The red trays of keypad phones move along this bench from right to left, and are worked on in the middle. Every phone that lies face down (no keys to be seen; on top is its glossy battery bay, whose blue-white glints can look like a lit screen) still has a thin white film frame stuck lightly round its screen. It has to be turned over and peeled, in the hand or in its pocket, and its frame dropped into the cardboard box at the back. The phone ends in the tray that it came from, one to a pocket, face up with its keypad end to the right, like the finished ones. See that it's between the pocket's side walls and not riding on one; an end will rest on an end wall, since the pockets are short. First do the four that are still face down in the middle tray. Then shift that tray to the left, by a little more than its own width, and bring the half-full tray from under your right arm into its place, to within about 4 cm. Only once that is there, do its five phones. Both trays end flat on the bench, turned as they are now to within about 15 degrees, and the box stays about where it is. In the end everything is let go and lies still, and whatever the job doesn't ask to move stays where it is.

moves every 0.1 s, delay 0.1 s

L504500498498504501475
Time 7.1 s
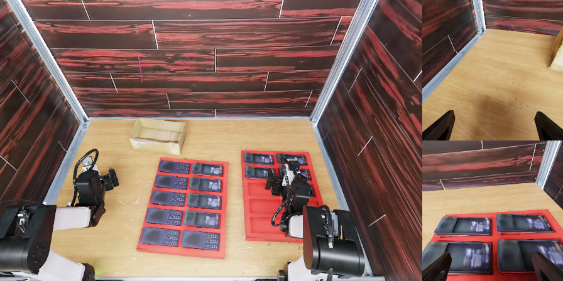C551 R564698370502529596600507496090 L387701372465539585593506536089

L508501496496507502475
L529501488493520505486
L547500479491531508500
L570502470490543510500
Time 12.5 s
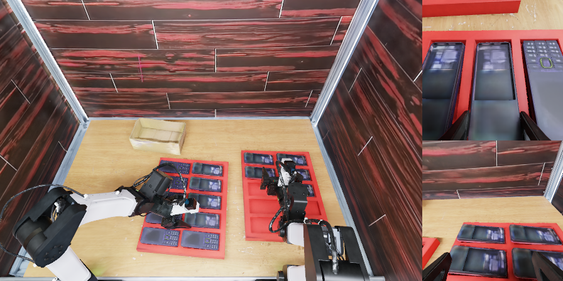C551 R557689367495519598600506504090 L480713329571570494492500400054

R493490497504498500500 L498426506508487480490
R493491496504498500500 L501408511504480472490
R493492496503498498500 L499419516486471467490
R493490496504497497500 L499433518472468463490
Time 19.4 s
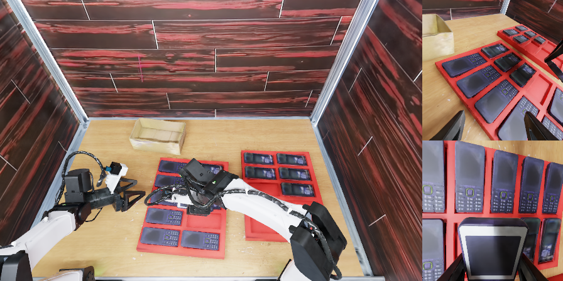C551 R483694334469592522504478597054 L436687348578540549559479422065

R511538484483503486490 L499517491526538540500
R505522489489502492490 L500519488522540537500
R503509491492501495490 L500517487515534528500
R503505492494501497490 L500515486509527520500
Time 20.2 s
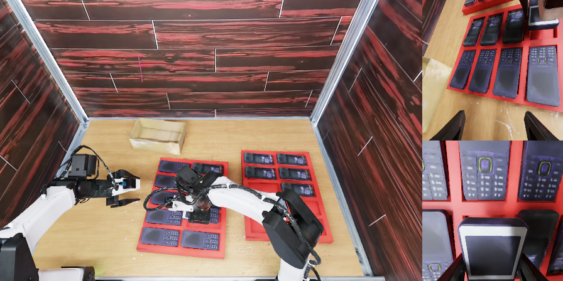C551 R486706331483598509505491599054 L435690347570564532509536407065

R503506493494500497490 L503505496496502500500
R503504495496500498490 L503504496495501499500
R501501497 L503504497496501499500
L502502498497501499500
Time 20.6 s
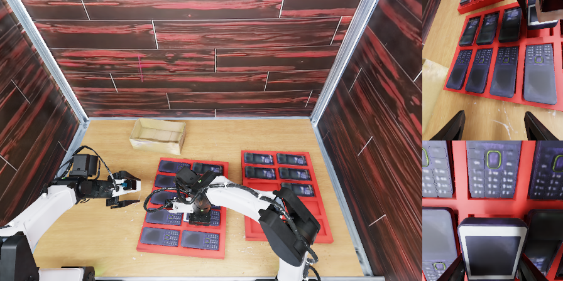C551 R486707329485599505505496600054 L435691346570565529507535406065

L502500499
hold
hold
hold
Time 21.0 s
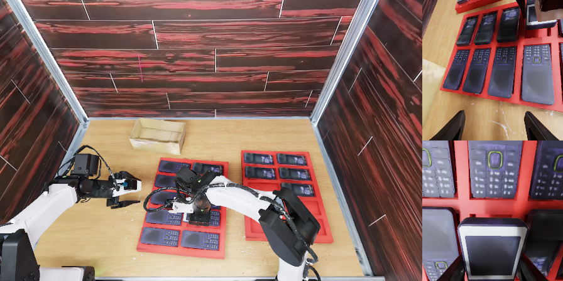C551 R486707329485599504505497600054 L435691346570565528507533406065

hold
R499501501
R498501502
R498503502
R499505501499500498490
R500510500498500497490
R500514500497500496490
R501515499497500496490
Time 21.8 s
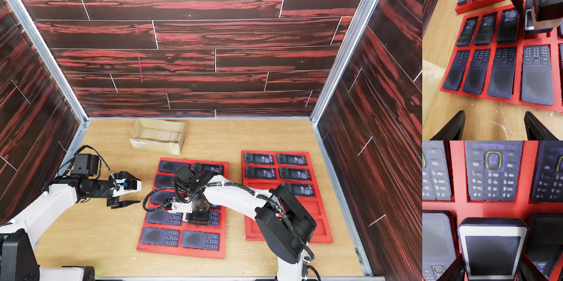C551 R486709329486599503505498600054 L436691346571565527507533406065

R501514499498500496490
R500509500
R500505500
R499502501
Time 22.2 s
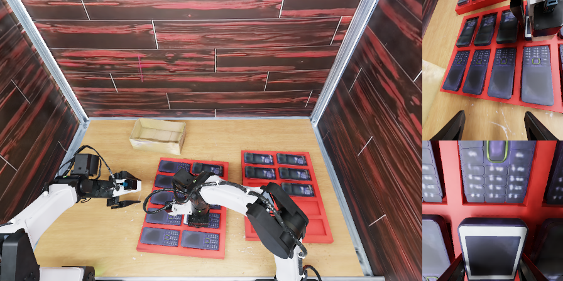C551 R486713329490600500505501600054 L436691346571565527507533406065

hold
hold
hold
R499501501500500500514
R500501500500500499510
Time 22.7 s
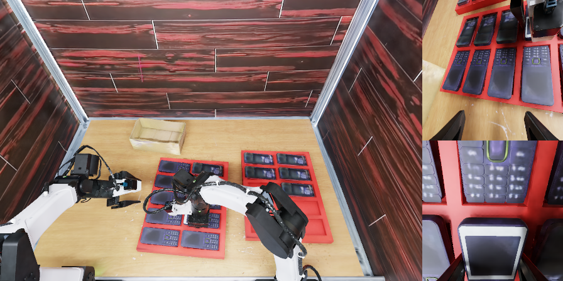C551 R486713329490600500506501600054 L436691346571565527507533406065

R500501500500500499509
hold
hold
hold
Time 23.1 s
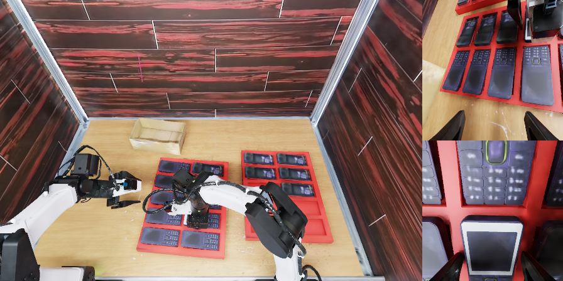C551 R486713329490600500506501600064 L436691346571565527507533406065

R501494500502500501500
R500487500503500503500
R500477500505500506500
R500467500507500508500
R501470500506500507500
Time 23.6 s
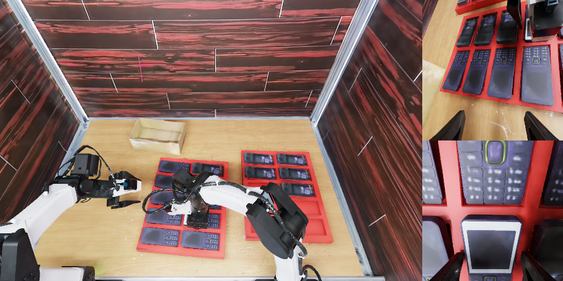C551 R486711329489599502505499600064 L436691346571565527506533406065

R502481499504500505500
R507494497499508502500
R511498496497516501500
R515498496494536503500
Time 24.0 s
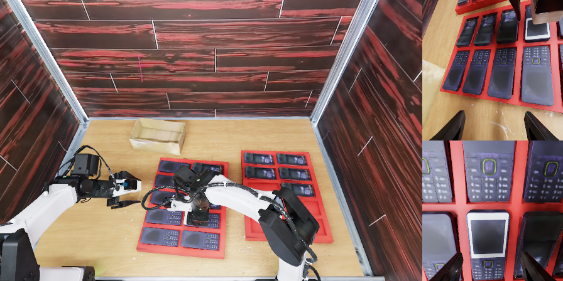C551 R485706330484599506509496600064 L436691346571565527506533406065

R517496496492552504500
R514493497490566506500
R511492501489575507500
R508494501488579508500
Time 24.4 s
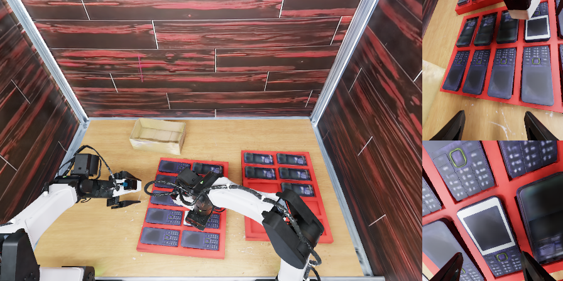C551 R488706328485599505552504585064 L436691346571565527506533406065

R506495501488581508500
R505499500488574506500
R503502501489566505500
R503505501492547503466
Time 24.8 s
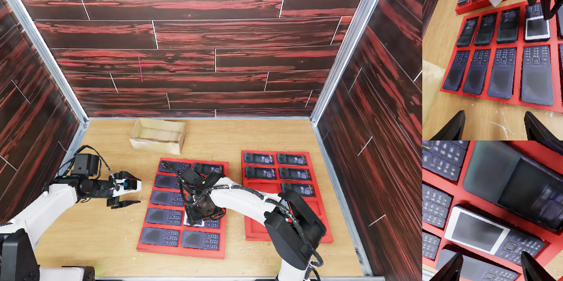C551 R489707328485599505595513528064 L436691346571565527506533406065

R503508501494532501466
R504508501496518500482
R504508501497510500500
R504505501499506500500
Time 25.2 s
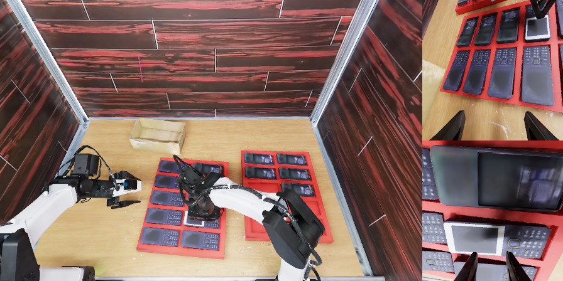C551 R489708328485599504599515496031 L436691346571565527506533406065

R504504501499504500500
R505504500
R505504500
R505503500
